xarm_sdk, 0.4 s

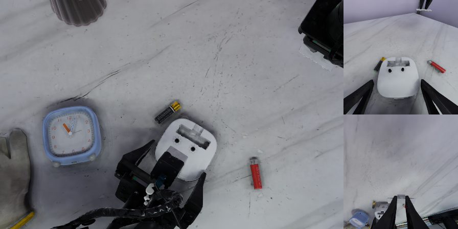R 383 -214 119, 4 0 -100, -51 -86 -2, 15. L 209 0 47, 76 -45 -48, -51 -86 0, 94. Camera 154 0 753, 19 1 -98, 4 -100 0
right.set_servo_cartesian([382.9, -214.4, 119.5, -178.8, -1.6, -31.0])
right.set_gripper_position(131)
left.set_servo_cartesian([208.8, -0.4, 47.2, -179.6, -61.4, -31.1])
left.set_gripper_position(840)

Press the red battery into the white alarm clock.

right.set_servo_cartesian([380.4, -212.0, 111.1, -179.5, -0.2, -29.8])
right.set_gripper_position(0)
left.set_servo_cartesian([204.9, -3.0, 79.7, -180.4, -50.5, -29.3])
left.set_gripper_position(850)
